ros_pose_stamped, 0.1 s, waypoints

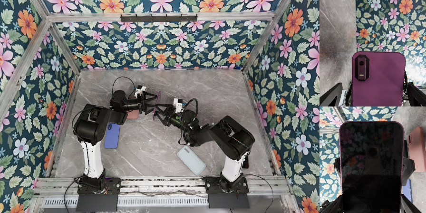R 336 23 167, 55 84 -2, -2 -1 -100, 71. L 385 36 162, 12 -99 -1, 3 -1 100, 94. Camera -121 10 970, 51 0 -86, -1 -100 -1
right_pose: {position: {x: 0.3358, y: 0.0226, z: 0.1672}, orientation: {x: -0.683, y: 0.207, z: -0.196, w: 0.672}}
right_gripper: {position: 0.0715}
left_pose: {position: {x: 0.3849, y: 0.0363, z: 0.1625}, orientation: {x: 0.709, y: 0.053, z: 0.031, w: 0.703}}
left_gripper: {position: 0.0943}

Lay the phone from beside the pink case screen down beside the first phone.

right_pose: {position: {x: 0.3358, y: 0.0226, z: 0.1672}, orientation: {x: -0.687, y: 0.210, z: -0.194, w: 0.668}}
right_gripper: {position: 0.0551}
left_pose: {position: {x: 0.3843, y: 0.0282, z: 0.1658}, orientation: {x: 0.708, y: 0.056, z: 0.039, w: 0.703}}
left_gripper: {position: 0.0947}
